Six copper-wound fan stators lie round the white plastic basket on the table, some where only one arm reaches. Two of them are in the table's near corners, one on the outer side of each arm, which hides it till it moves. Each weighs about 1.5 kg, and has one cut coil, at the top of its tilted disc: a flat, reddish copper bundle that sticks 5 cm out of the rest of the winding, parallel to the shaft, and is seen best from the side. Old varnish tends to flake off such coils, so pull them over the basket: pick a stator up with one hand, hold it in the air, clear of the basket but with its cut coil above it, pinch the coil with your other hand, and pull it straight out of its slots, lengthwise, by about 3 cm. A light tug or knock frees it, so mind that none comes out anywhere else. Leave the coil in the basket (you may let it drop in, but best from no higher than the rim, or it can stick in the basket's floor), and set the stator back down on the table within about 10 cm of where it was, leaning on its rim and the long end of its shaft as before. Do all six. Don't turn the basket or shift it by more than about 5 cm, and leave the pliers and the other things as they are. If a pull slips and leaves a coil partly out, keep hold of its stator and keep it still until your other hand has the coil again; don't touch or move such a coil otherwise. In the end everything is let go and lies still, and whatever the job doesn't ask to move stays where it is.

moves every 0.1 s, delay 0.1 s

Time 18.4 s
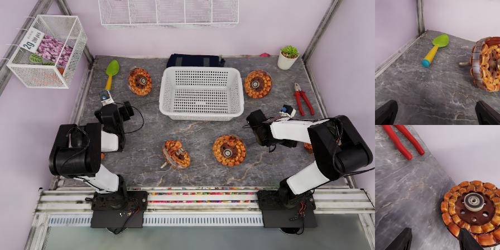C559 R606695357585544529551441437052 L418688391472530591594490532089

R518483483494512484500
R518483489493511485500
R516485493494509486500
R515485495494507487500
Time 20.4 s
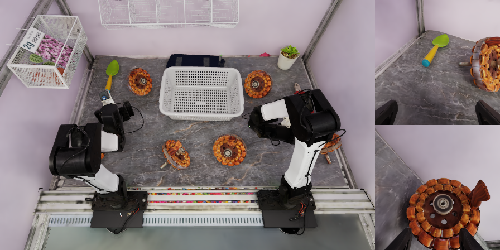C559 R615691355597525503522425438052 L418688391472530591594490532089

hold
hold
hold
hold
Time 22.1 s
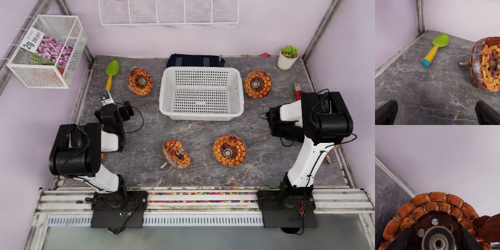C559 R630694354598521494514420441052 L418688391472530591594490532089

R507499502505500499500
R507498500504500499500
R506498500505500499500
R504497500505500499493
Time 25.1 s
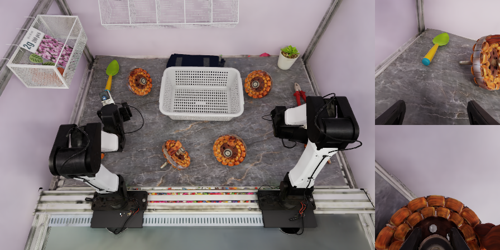C559 R632694353598521494513422439030 L419690390474534590595491531050

R507481503 L528477511492518501494
R510473504 L533469512493520501500
R511466505496499497490 L535471511492521501500
R503462508492494494490 L535474508491522501500
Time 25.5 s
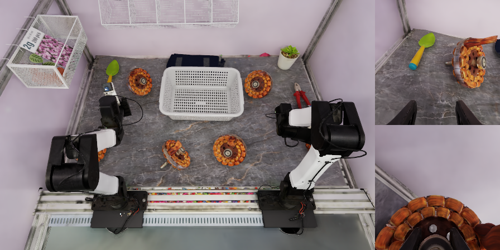C559 R634692353595530494518429432030 L427678395490538592599492514044

R496458509487490490490 L535476506490522501500
R487452515483485485490 L536473505491522501500
R480447522481482482490 L537470504492522501500
R477445528482482481490 L533472502493520501500
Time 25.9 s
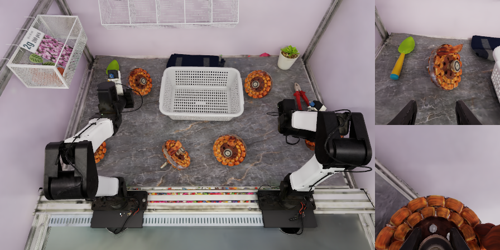C559 R630688356595532505528427438030 L435671398505544590600493498044

R477443532484484480490 L530474500493519501500
R480442532486486479490 L527477499494517500500
R479439535489487479490 L526478499494516500500
R477437536492488479490 L526479499495516500500
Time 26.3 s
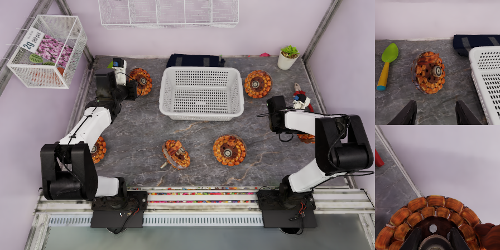C559 R619683366592532523539420455031 L442661400519548586598492482044

R476436536494489479490 L526480500494516500500
R475436536495490478490 L525481500494516500500
R474438534495491478490 L526481499494516501500
R474440533496492478490 L525481498495516501500
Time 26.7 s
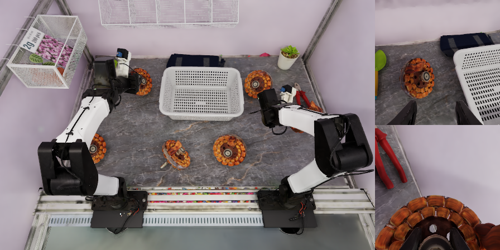C559 R609677376588531536543417466031 L447655402529552580595492471044

R472441532497492478490 L526481498495516500500
R471442531498493477490 L525481498495516500500
R471442531499493478490 L525481497495516500500
R469441531501494478490 L526482496495516500500
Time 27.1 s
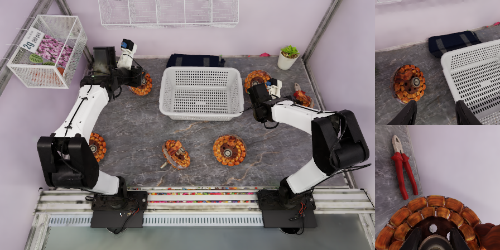C559 R600674383583530546544413478031 L452649403538555575591491461044

R467439530502494479490 L526482495495516500500
R467438529504495479490 L526484495495516500500
R465438527505496480490 L526485494495516500500
R465438525506496480490 L526486493495516500500
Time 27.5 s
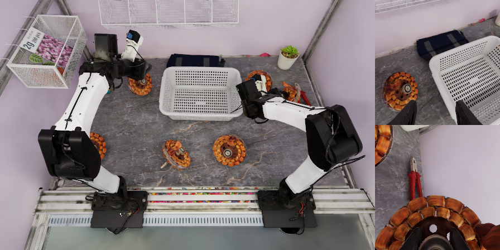C559 R588671391577528557541410490031 L458643404546557568586490450044

R465438524507497481490 L527486492495516500500
R464438522508497481490 L527487491495516499500
R463437521509498482490 L527489490495516499500
R461436520511498482490 L527490490495516500500
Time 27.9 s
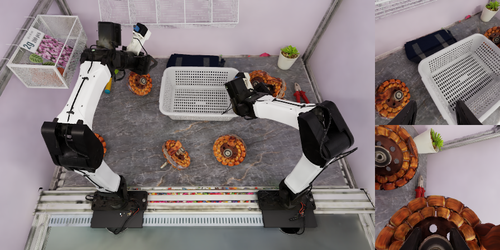C559 R575669397569526567535406501031 L465639404554560559579488440044

R475437514513502485490 L520493491496512500500
R475438513514503486490 L520494490496512499500
R473438512514504487490 L521496488496513499500
R465439514514503487490 L525493489496514499500
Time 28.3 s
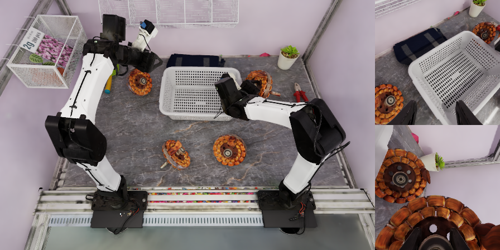C559 R564668401563522575525404507031 L470637403558562552573487433044

R470440512515504490490 L522495490497512499500
R467442511515503492490 L522495489496513499500
R467443510515503493490 L523496488496513499500
R464445511515503493490 L526494489496515499500
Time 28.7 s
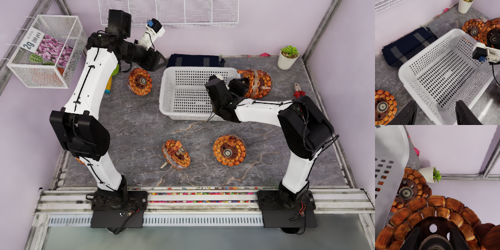C559 R552668404557517580514402510031 L475636402563564544566486427044

R458446511516502494490 L529496486495516499500
R454445510516501495490 L530496484495517499500
R458444509516502498490 L528498484494515499500
R459441507515501500490 L526499484495514499500
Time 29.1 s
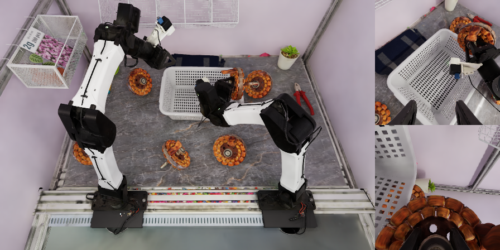C559 R537669407551508586499401510031 L484634401568566533555484418044

R459438506515500502490 L524499485495514499500
R457439506515499502490 L523498485495513499500
R466442505514499504490 L518498487496511499500
R466445503515495507490 L516500487496509498500
